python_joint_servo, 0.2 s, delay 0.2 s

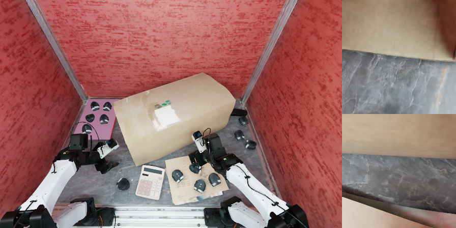R joints 23 60 36 -26 -3 -6, 265 -188 115, 58 28 -77, 48 -87 5, 90. L joints 6 61 37 -40 34 55, 239 234 109, 41 -52 -75, -83 -56 -7, 82. Camera -122 -45 878, 64 -1 -77, 0 -100 1
right.servo_j([0.402, 1.043, 0.633, -0.457, -0.046, -0.111])
right.gripper.move(0.090)
left.servo_j([0.104, 1.061, 0.646, -0.706, 0.595, 0.955])
left.gripper.move(0.082)

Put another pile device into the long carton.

right.servo_j([-0.047, 1.158, 0.697, -0.360, -0.033, -0.039])
right.gripper.move(0.091)
left.servo_j([0.096, 1.004, 0.687, -0.918, 0.566, 1.096])
